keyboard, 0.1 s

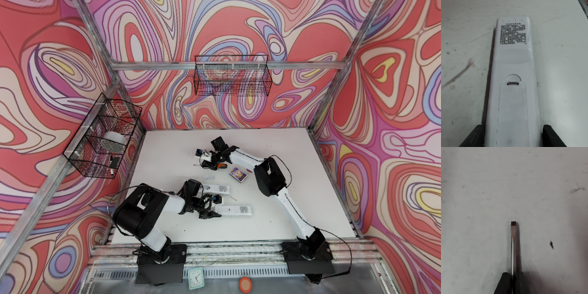R -105 877 588, -72 69 10, 10 -4 99, 4. L -15 869 322, 81 58 0, 0 0 -100, 49. Camera 891, -1 77 64, 100 1 0

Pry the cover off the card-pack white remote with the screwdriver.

R> r6 x4 L> x41
